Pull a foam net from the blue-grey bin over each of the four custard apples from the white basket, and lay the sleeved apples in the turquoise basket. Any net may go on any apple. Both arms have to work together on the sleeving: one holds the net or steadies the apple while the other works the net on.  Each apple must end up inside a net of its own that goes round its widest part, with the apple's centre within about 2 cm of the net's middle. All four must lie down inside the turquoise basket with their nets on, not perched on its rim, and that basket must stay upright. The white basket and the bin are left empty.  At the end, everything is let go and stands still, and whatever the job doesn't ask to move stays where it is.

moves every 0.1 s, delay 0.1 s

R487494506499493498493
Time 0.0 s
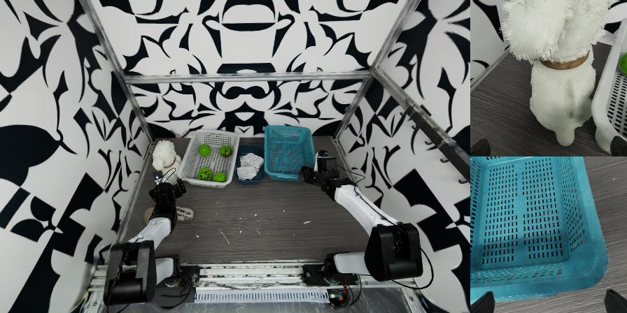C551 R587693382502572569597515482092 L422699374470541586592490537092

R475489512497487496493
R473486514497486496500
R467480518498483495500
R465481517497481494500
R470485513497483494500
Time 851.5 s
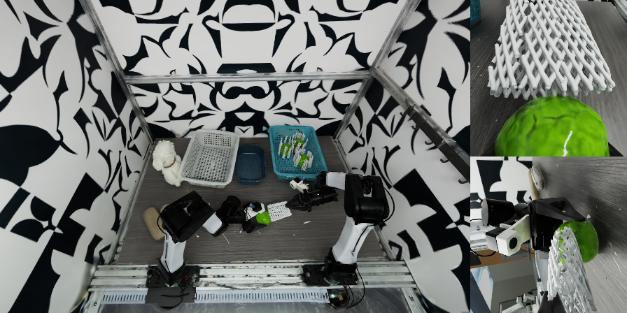C551 R554700346405529485529596504003 L534720340592538513514498401067

R491497499501501491498 L501496502502499498490
R491498499500501491498 L501496502
R491498498500501491498 L501496502
R490498498499501491498 L501497501
R490498498499501491498 L501497501
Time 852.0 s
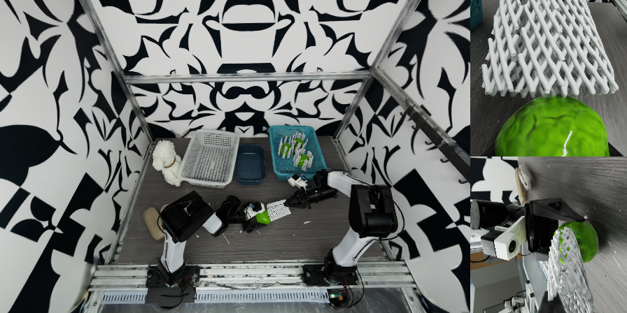C551 R553697346410541486541591507003 L534720340592537513515499401067

R489498497499501491498 L501497501
R489498497500501491498 L501497501
R489497497500501491498 L501497501
R488497498500501491498 L501497501
R488497498499502491498 L501497501
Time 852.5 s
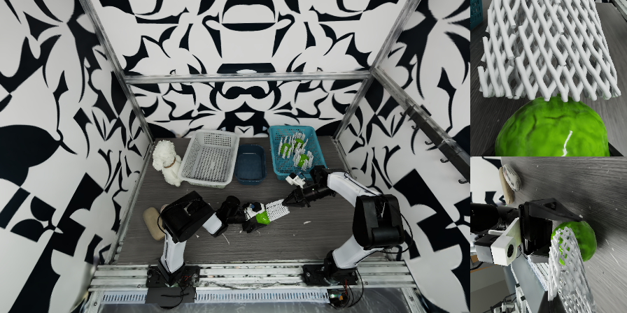C551 R550695345417554488554584509003 L533720340592537513515499401067

R488496498499501491498 L501497502
R487495498499501491498 L502496502
R487496498499501492498 L502496502
R487496498499502492498 L502496502
R489498498499502495498 L502496502
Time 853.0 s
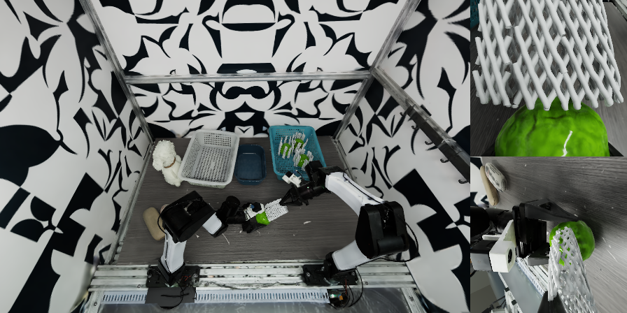C551 R547694345425565489564576510003 L533720340592538513515499401067

R487496498499501496498 L502496502
R485495497499501497498 L502496502
R486495497 L501496502
R489496497 L502496501
R491499497 L502496501
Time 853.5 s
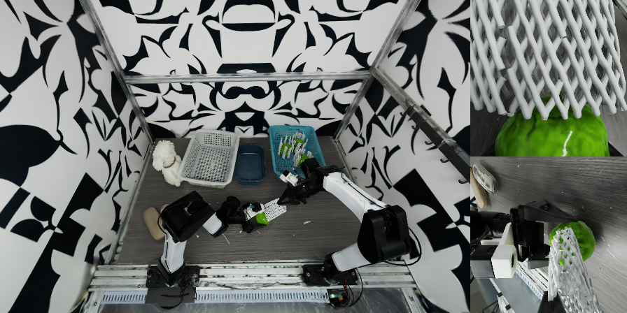C551 R545693345429570490569572510003 L533720340592538514515499401067

R491499497498500503498 L501496501
R491498497498500503498 L501496501
R491498497499500503498 L501496501
R491498497499499503498 L501497501
R492499497499499503498 L501497501
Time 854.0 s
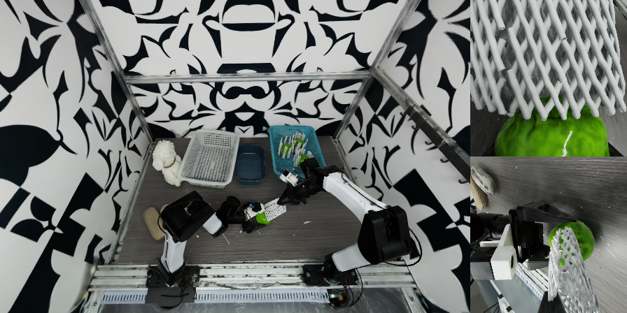C551 R545692345429570490570571509003 L533720340592538514515499401067

R492499497499499503498 L501497501
R493499497499499503498 L501497501
R493499497499499503498 L501497501
R492499497499499503498 L501497501
R492499497499499503498 L501497501
R493500497499499503498 L501497501
R494500497498499503498 L501497501
R494500497498499503498 L501497501
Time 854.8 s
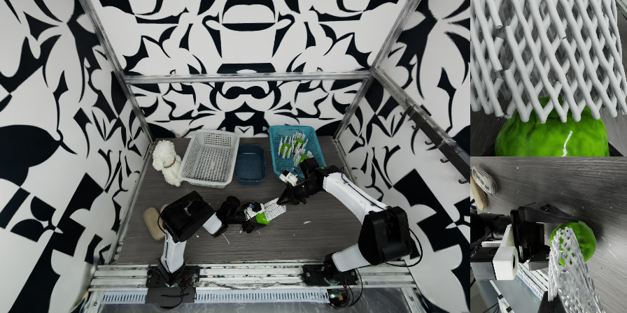C551 R545692345429570491570571509003 L534720340592537514515499401067

R494500497498499503498 L501497501
R494500497498499503498 L501497501
R494500497498499503498 L501497501
R494500497498499503498 L501497501
R494500497498499503498 L501497500
R494500497498499503498 L501497501
R494500497498499503498 L501497501
R498497498498499504498 L501497500
R503493499498499504498 L501497500
R505488499498499507498 L501497500
R506485498497499510498 L500499500
R509492497496498516498 L498504497
R513498497495498520498 L496508496497500503490
R514505498495498523498 L495512496496500504490
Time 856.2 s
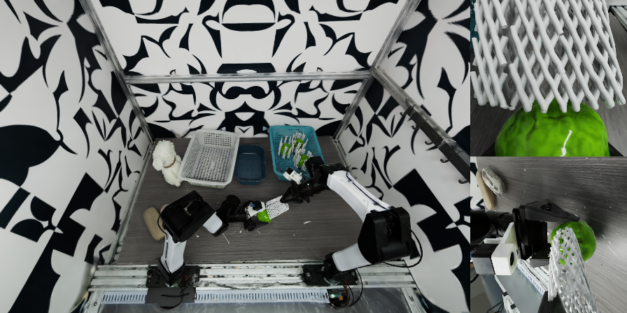C551 R549689346423564490563577508003 L535716342594532515515503401067

R513509497496498524498 L494515495495500505490
R511510497498497524498 L494517495495500505490
R511510498499498524498 L494517495495500505490
R511510498499498524498 L494516496495500505490
R511511498500499524498 L495515496495500505490
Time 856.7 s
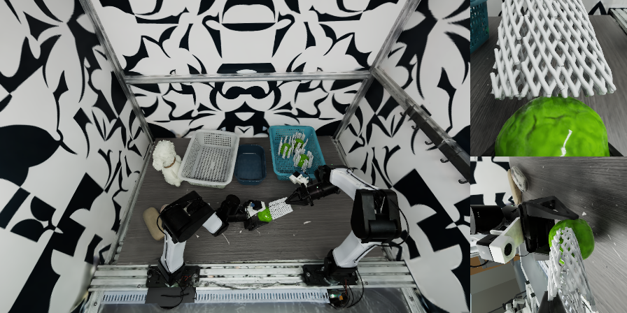C551 R555695347408537485538593501003 L535716341593533514514502401067

R512514498501499520498 L495513496496500504490
R511514498502500516498 L496511496497500503490
R511511498503500511498 L497508497
R506508497504500507498 L497507498
R502507497503500503498 L498506498
